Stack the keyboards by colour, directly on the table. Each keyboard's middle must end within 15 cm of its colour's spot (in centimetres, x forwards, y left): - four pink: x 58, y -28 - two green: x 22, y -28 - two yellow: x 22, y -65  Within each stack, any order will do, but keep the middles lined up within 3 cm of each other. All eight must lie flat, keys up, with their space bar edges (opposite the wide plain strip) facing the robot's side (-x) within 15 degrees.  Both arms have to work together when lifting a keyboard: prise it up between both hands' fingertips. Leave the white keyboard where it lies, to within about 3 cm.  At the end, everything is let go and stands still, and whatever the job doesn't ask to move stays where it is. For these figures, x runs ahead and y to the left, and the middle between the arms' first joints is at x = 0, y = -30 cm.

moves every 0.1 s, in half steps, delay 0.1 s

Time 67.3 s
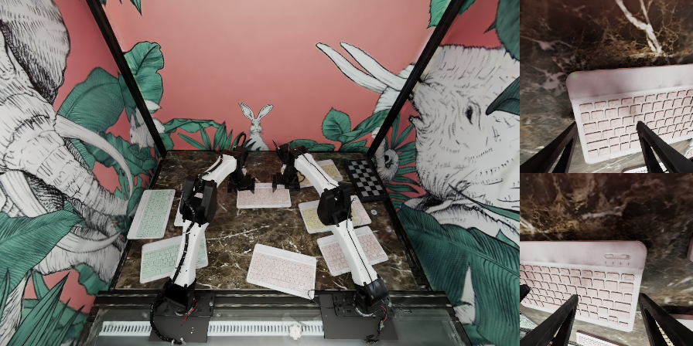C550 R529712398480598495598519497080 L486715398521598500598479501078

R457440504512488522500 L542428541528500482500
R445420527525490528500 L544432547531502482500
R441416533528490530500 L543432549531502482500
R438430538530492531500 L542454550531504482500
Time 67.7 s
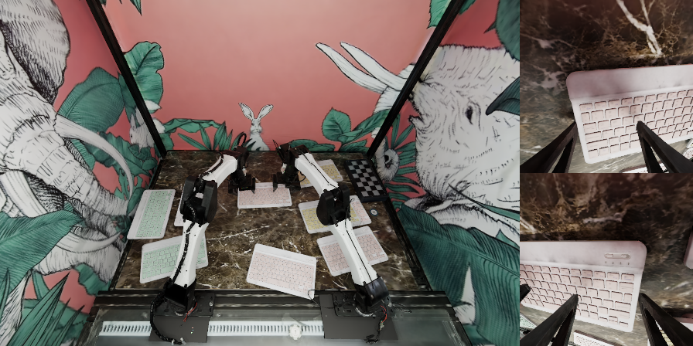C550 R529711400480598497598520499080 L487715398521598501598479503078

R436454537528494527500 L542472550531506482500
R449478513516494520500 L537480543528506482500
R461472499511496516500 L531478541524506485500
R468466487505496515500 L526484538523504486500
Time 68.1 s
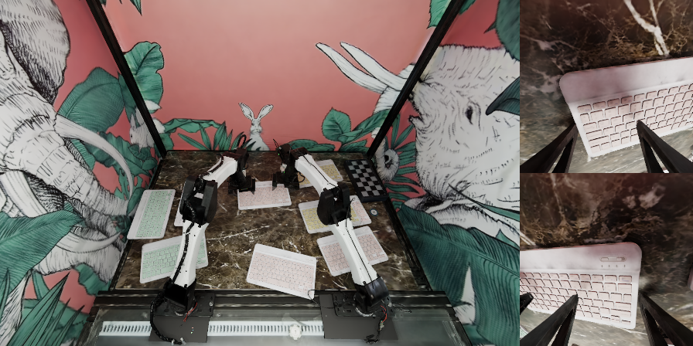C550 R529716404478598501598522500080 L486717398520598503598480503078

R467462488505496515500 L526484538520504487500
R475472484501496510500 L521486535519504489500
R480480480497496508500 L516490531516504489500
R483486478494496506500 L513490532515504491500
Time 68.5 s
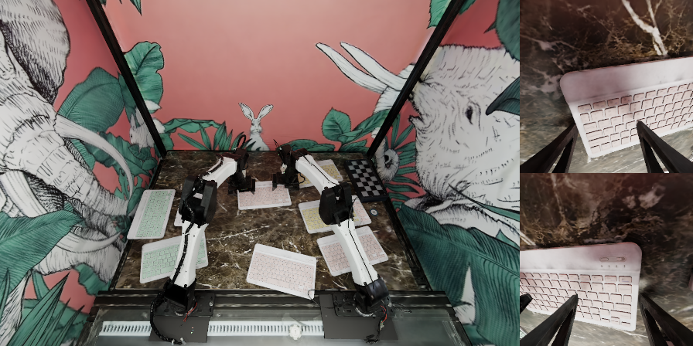C550 R529716404477597503597523500080 L486717398521598504598479503078

R485486476494498506500 L511492531514504492500
R490488475493498503500 L507492530514502492500
R496490473492498502500 L501494529513502494500
R503492473492498502500 L496494528512502496500
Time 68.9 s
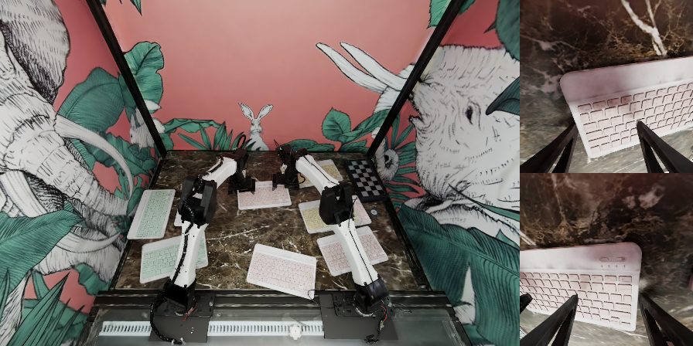C550 R529716404477597503597523500080 L486717398521598505598479503078

R506494473491500499500 L492496528511500498500
R511496471489500498500 L487498525510500499500
R512496474489500498500 L489498524510502499500
R510496473489500498500 L491498525510502499500
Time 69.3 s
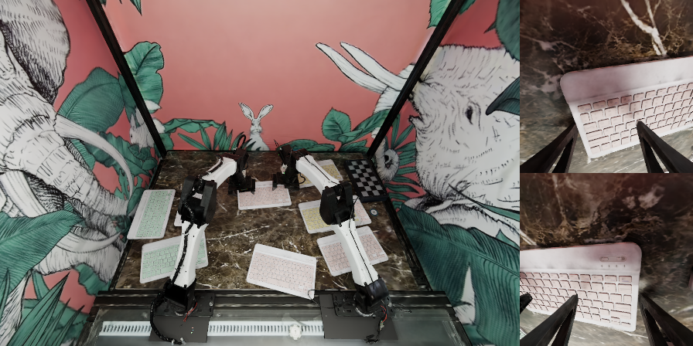C550 R529716404477597503597523500080 L486717398521598505598479503078

R508496472489498498500 L491498525510502499500
R507496471489498498500 L489498524510502499500
R507496471489498498500 L491498525511502498500
R507496471489498498500 L489498524510502499500
R506496473489500498500 L492498523510502499500
R506496473489500498500 L492498523510500499500
R507496474489500498500 L492498523510500499500
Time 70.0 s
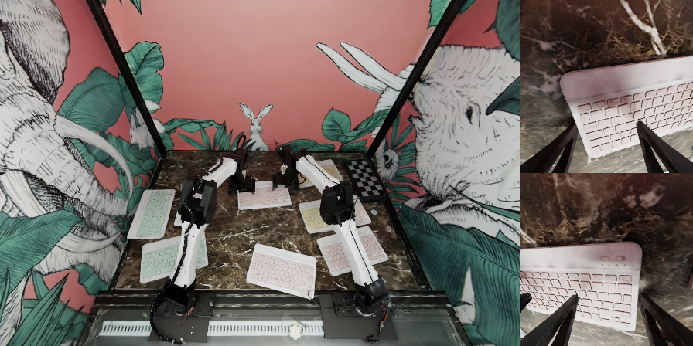C550 R529716403477597503597523501080 L486717398521598505598479503078

R507496478489500498500 L491498525510500499500
R506496483492500497500 L492498523510500499500
R504496490 L491498525510500499500
R498496503 L491498525510500499500
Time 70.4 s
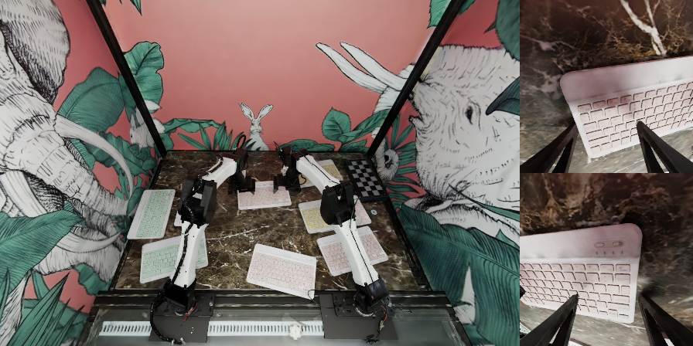C550 R530716400478598498598522500080 L486717398521598505598479503078

R498496506 L492498523510500499500
R500496504 L491498525510500499500
R498496506 L491498525510500499500
R497496508 L492498523510500499500
R497494512506502502500 L492498523510500499500
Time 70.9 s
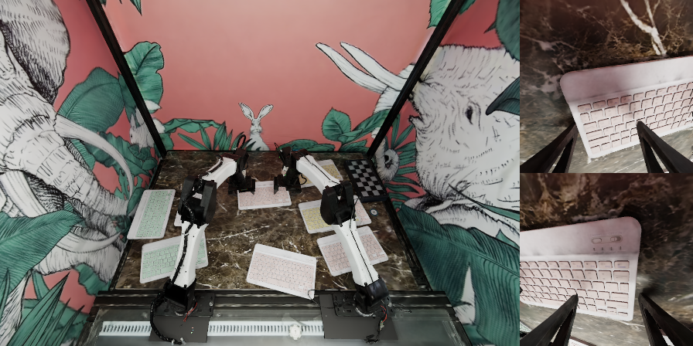C550 R531716399479598496598521500080 L486717398521598505598479503078

R495496516508502503500 L491498525510500499500
R495496516508500503500 L492498523510500499500
R494496513506500502500 L491498525510500499500
R497496512 L491498525510500499500
R507484507 L482488521510502499500
R518474505 L472476518508502498500
R519470500 L469468518508502498500
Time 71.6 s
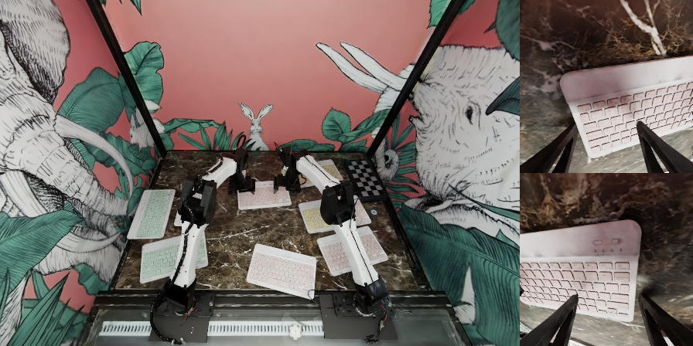C550 R530716399478598497598522500080 L486717398521598505598479502078

R519464496498500499500 L469458518507500500500
R537450483500498500500 L493444503509498501500
R552434471500494500500 L520430487509496501500
R566434457503492499500 L545422474512494500500
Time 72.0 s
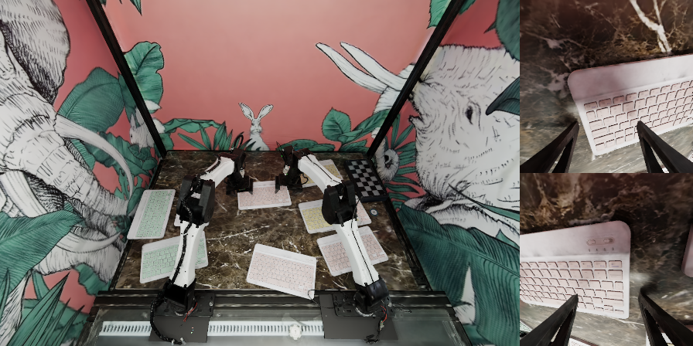C550 R533715398479598496598521498080 L485717397522597503597478503078

R567426462508492503500 L563416464513494499500
R566430464511490505500 L571412467515492498500
R547444478511490505500 L553418484517490496500
R547458475510490504500 L547428485517486496500
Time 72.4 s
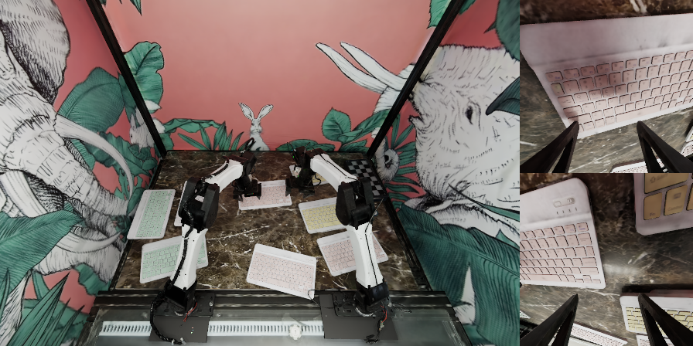C550 R545709390480598494598520499080 L495713388521598501598479502078

R550466470510488504500 L550434482515486495500
R560466458508488503500 L557436477515486495500
R548462474510490504500 L549434491518488495500
R548460476511490505500 L555434488519488493500
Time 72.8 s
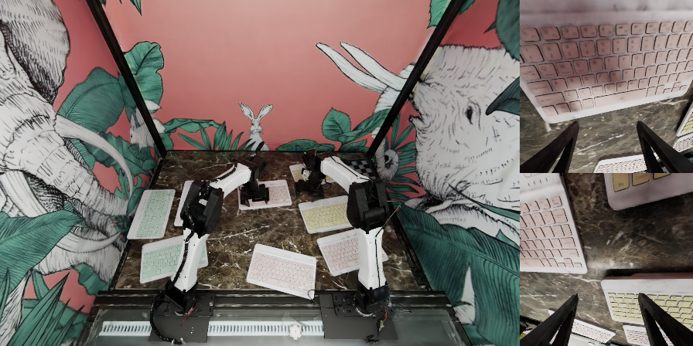C550 R553707384480598493598520502080 L503711380520598499598480505078

R549466472511488505500 L556436486519486493500
R560472455507488504500 L565438480518486495500
R547472468507490504500 L552438493519488493500
R547470471510490504500 L557440489517488492500
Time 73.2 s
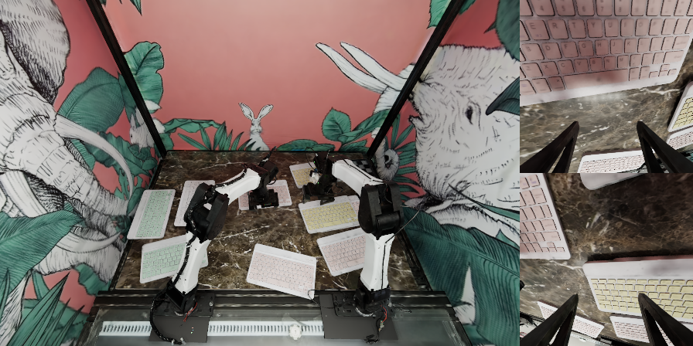C550 R562705379480598494598521504080 L512710373519598499598481507078

R548474466510488504500 L557438489517486492500
R558476454507488504500 L564438482517484492500
R547476468507490504500 L553438491518486490500
R547476468507490504500 L560438488518488490500
